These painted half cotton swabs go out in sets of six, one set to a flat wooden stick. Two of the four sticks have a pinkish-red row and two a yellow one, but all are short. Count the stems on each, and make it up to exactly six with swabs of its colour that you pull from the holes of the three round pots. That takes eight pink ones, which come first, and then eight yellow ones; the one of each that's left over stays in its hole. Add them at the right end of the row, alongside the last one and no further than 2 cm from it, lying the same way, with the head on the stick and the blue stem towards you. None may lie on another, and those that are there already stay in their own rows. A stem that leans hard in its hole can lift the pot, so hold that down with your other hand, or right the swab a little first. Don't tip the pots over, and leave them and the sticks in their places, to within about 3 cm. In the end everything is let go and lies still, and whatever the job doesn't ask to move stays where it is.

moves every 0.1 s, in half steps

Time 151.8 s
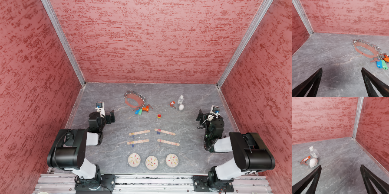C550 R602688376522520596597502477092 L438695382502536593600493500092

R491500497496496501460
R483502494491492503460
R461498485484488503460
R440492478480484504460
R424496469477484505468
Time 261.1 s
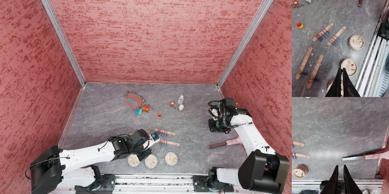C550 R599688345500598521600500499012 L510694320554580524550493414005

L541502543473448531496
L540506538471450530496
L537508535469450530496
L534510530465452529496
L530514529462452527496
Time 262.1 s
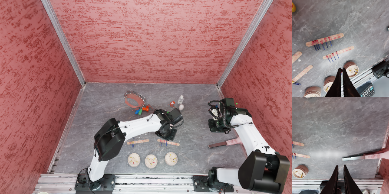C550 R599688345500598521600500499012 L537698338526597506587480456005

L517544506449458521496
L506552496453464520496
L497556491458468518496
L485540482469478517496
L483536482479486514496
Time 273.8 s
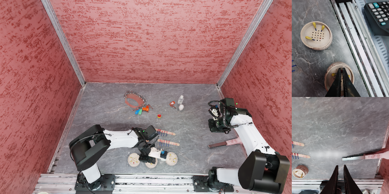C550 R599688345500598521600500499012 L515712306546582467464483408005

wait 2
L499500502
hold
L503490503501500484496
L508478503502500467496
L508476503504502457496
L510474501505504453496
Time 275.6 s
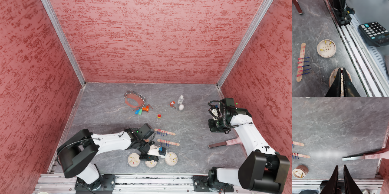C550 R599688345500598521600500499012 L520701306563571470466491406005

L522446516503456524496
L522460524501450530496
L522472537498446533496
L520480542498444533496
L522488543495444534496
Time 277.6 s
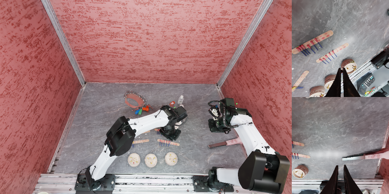C550 R599688345500598521600500499013 L541700335522597488578476442005

L503518511465450516496
L503522509466452514496
L507526504470458509496
L511528504473462504496
L507530498482474504496
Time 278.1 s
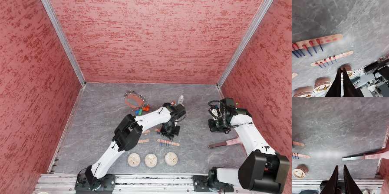C550 R599688345500598521600500499013 L542707338520595478590473466005

L506528496489484503496
L504526495492490504496
L501524492494494504496
L497528491494496504496
L496528492494496504496
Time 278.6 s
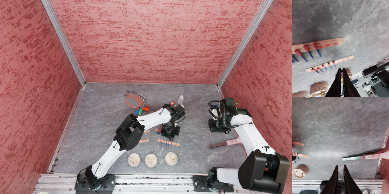C550 R599688345500598521600500499013 L543712339521594475592472472005

L496526492496498505496
L498522493496498505496
L498522493496498505496
L496522492496498505496
L496518492496498505496
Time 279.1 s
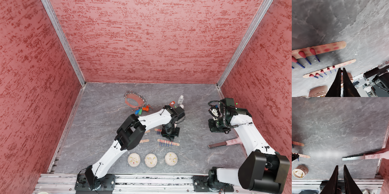C550 R599688345500598521600500499013 L544715339522594475592472472005

L494514492496498505496
L494510492496498505496
L493508489496498505496
L493508489496498505496
L493508489496498505496
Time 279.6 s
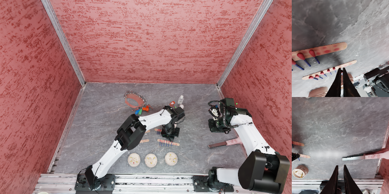C550 R599688345500598521600500499013 L544716339521594475592472473005

L494506492496498505496
L496504492
L496504492
L497500495
L499498497
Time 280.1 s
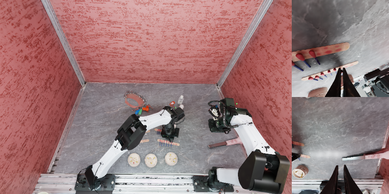C550 R599688345500598521600500499013 L543716339520594474593473474005

hold
hold
hold
hold
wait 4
L502498501501500498514
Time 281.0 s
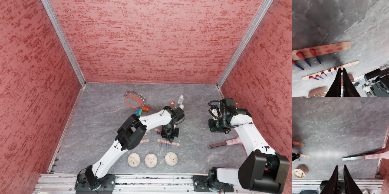C550 R599688345500598521600500499013 L543717338520594474593473474005

L501498503501500498505
hold
hold
L506474502503500497500
L509450505504500493500
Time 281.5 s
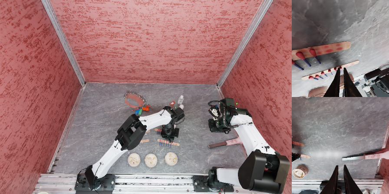C550 R599688345500598521600500499013 L543716338520594474593473474008

L509432499516502495500
L508416494529504495500
L501406484543506497505
L495400475553506499505
L492408474559504499500
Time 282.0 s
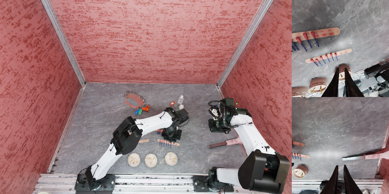C550 R599688345500598521600500499013 L543705333518597487591478466013

L490420480562502497500
L488434479563502495500
L489442482563502493500
L490446478564502490500
L495444477566504486500
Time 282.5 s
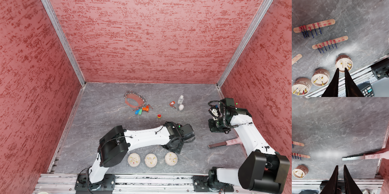C550 R599688345500598521600500499013 L539698321517597516588492453013

L498454480560502484500
L503462484554500482500
L507484504539496485500
L508498520527494488500
L510502528520492490500
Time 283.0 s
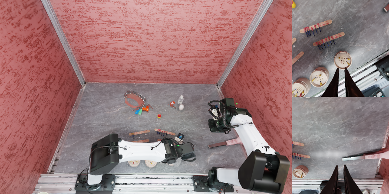C550 R599688345500598521600500499013 L538698313521592533585500447013

L507506530515492492500
L505508525512494496500
L503514522511494497500
L501512521511494499500
L499514523511494499500
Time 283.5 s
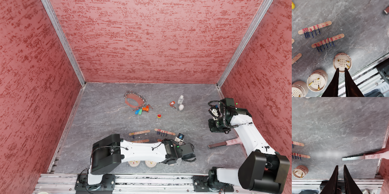C550 R599688345500598521600500499013 L540700314522591535585499448013

L499514523511494497500
L499516523511494497500
L499514523511494497500
L501510521509494497500
L501504521509494497500
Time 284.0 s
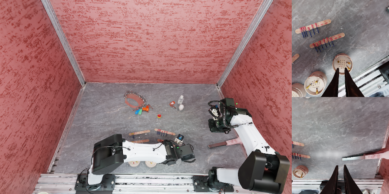C550 R599688345500598521600500499013 L540703314522591535585499448013

L499500521509494497500
L498500520511494497500
L498500520511494497500
L497500522511494499500
L498498518509496499500
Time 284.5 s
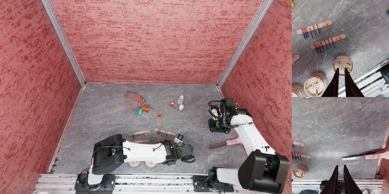C550 R599688345500598521600500499013 L540703315522590537586500449013

L499498515507498498500
L499500510
L499500504
hold
hold
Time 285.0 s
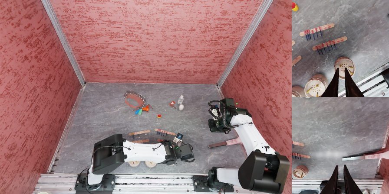C550 R599688345500598521600500499013 L539703317522589540587501450013

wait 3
L498506499
L497514501
L497524501
L499526502
L501522503
L502522501
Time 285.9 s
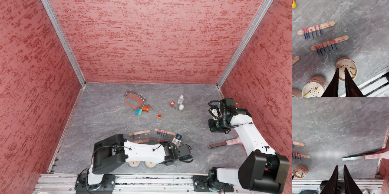C550 R599688345500598521600500499013 L539706317522589540587501451013

L502524501
L502526501
L501522498
L501522498
L503522499
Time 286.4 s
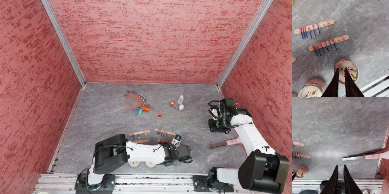C550 R599688345500598521600500499013 L539709318523589540587500451013

L503520499
L501518498
L499512497
L498510499
L498510499
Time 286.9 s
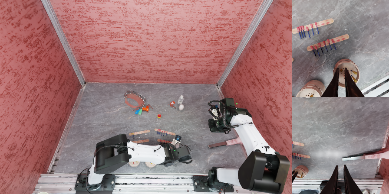C550 R599688345500598521600500499013 L539710318523589540587500451013

L498510499
L499508497
L499508497
L501504498
hold
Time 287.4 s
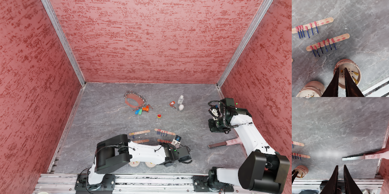C550 R599688345500598521600500499013 L539711318522589540587501450013

hold
hold
hold
L501500498498500499487
L501500498498500499487
hold
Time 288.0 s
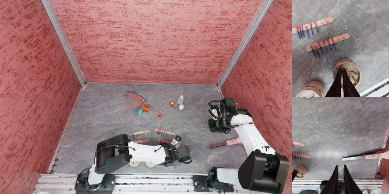C550 R599688345500598521600500499013 L539711318522589540587501450005

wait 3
L506482496512498489496
L510464495526498479496
L510462495536498474496
L509460499542498474496
L511454504534498480496
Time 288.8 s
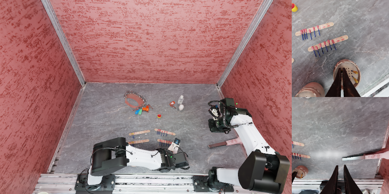C550 R599688345500598521600500499013 L539711317528582549586501449005

L512448508524498485496
L514440515517496487496
L515432520513496487496
L517426520510496489496
L517422520510496489496
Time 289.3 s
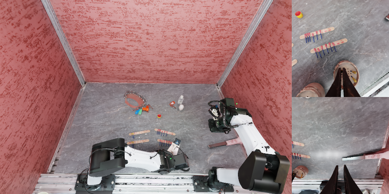C550 R599688345500598521600500499013 L539708317530579554586502449005

L515412524506494489496
L508404526501490492496
L484402529488482498496
L459408529478476503496
L428432527468472508496
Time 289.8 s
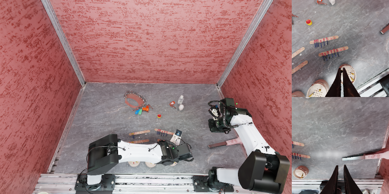C550 R599688345500598521600500499013 L539696323526582552590499457005

L406456522462472513496
L400474516458472513496
L401480512456472513496
L408478510457474509496
L413476509458476507496
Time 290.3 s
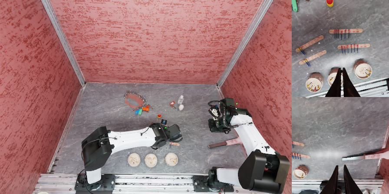C550 R599688345500598521600500499013 L520696330508595531597501475005

L415476508458476505496
L417478509457476503496
L418490507457478503496
L420500505456480505496
L442498496465488503496
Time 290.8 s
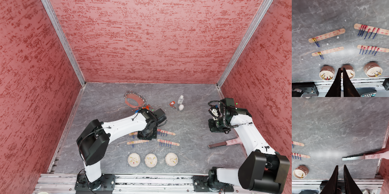C550 R599688345500598521600500499013 L503698336501600507600499495005

L443502494464488501496
L437508498460484501496
L427522503453480501496
L423532504451478501496
L450522492462488500496
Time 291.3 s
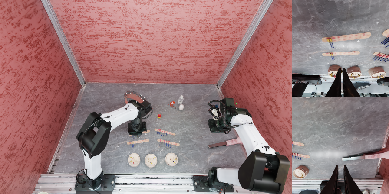C550 R599688345500598521600500499013 L491702341501599486600500510005

L474526483470492496496
L485530480474494496496
L490530480478496497496
L489534484484496499496
L493532483489498501496
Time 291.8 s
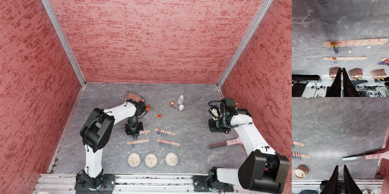C550 R599688345500598521600500499013 L487710341505596473599499516005

L497528484493500502496
L497520484493502502496
L497516484493502502496
L497516484493500502496
L496518482492500504496
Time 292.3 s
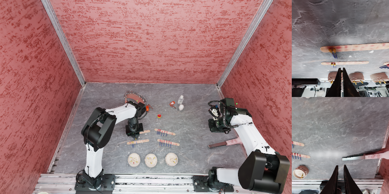C550 R599688345500598521600500499013 L487713341506596473599498516005

L494518481492500504496
L493518483492500504496
L493516483494500504496
L493512483494500504496
L493508483492500504496
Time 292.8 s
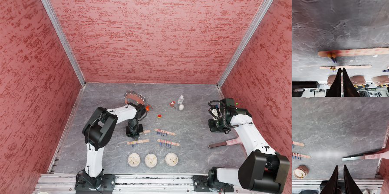C550 R599688345500598521600500499013 L487716341506596473599498516005

L493504483492500506496
L494502481492500506496
L493500483492500504496
L493500483494500504496
L493500483494500504496
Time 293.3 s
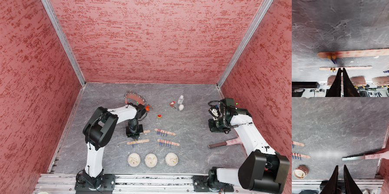C550 R599688345500598521600500499013 L487717341506596473599498516005

L495498484494500504496
L494498487494500504496
L496498492
L497500495
hold
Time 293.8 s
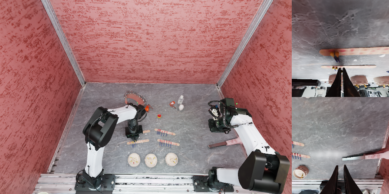C550 R599688345500598521600500499013 L486716339504595470599501516005

hold
hold
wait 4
L502498501501500498514
L501498503501500498505
hold
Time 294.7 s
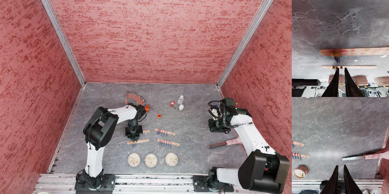C550 R599688345500598521600500499013 L486717339504595470599501516010

hold
L504478506505500497500
L509458511508500494500
L515444507511512497500
L520432504517524499500
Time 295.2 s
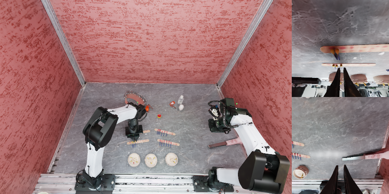C550 R599688345500598521600500499013 L487714339503595470599501514008

L528430499523538499506
L528436492525546500506
L528444492526552498500
L529448495526554498500
L538452500529554495500
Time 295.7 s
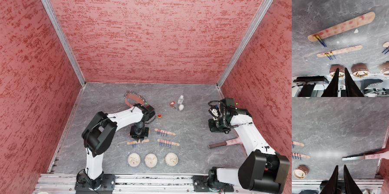C550 R599688345500598521600500499013 L494706335496598480599501486013

L546454507531554489500
L549456506532554487500
L551456506532554485500
L551458506532556485500
L551460504531556483500
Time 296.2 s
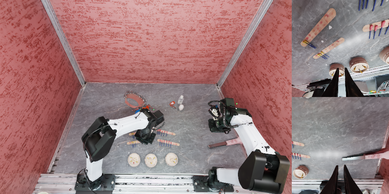C550 R599688345500598521600500499013 L501703330495599491590501457013

L550464502529556482500
L550468502527556482500
L551470500527556482500
L551472498526556479500
L554470497524556478500
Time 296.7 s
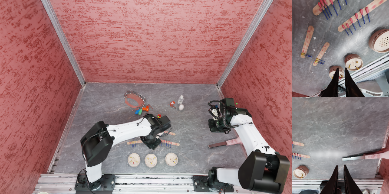C550 R599688345500598521600500499013 L509700325501600501569500428013

L556468495523556476500
L561468495522556471500
L563468493520558471500
L564468492519558468500
L568468491517558468500
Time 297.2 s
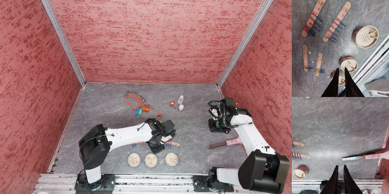C550 R599688345500598521600500499013 L517698321511599505542500409013

L569468489515558467500
L571468490513560466500
L575472489511560466500
L582476489509560465500
L584474488510560463500
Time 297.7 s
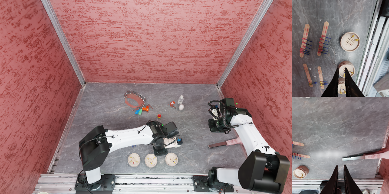C550 R599688345500598521600500499013 L526697317524597501510498401013

L586474488508560463500
L588474489506560462500
L590470490504562461500
L590468490503562459500
L589468487503562459500
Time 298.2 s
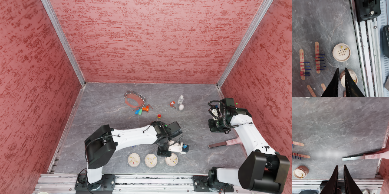C550 R599688345500598521600500499013 L535698313533594489477496403013

L587472486502556463500
L585476486501548465500
L568488491501534471500
L549496493502524475500
L537500497502514480500
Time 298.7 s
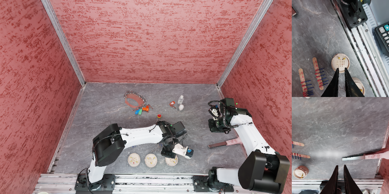C550 R599688345500598521600500499013 L542700311537590479458496409013

L531500502504510482500
L527506501503508484500
L523506499502508486500
L523508501502508486500
L525506502503506484500
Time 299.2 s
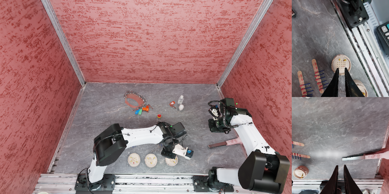C550 R599688345500598521600500499013 L542702311538590479457497410013

L527508502503506484500
L527506502502506486500
L528500503503506484500
L527496502503506484500
L527492502503506484500
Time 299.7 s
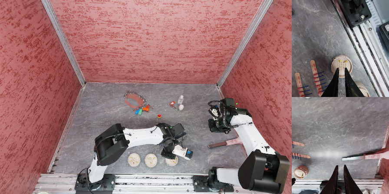C550 R599688345500598521600500499013 L543704311538590479457497410013

L525490502502506486500
L523490501502506486500
L521492501502506488500
L516494501501504490500
L510496501500502494500
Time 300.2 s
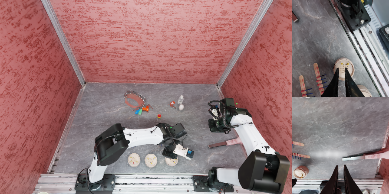C550 R599688345500598521600500499013 L545703311542588478455500411013

hold
hold
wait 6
L499510497
L499518496
L501526496
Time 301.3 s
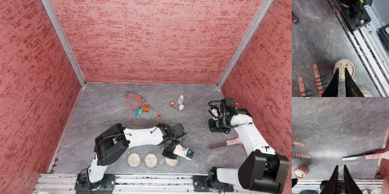C550 R599688345500598521600500499013 L546704311543588478454500411013

L506528496
L508518496
L509514499
L510510501
L508514501
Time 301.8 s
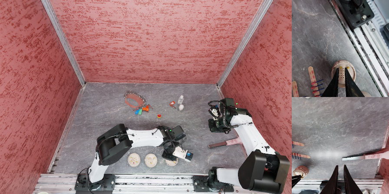C550 R599688345500598521600500499013 L546709310542588477454500411013

L506512500
L504512499
L506512500
L506508500
L506506500
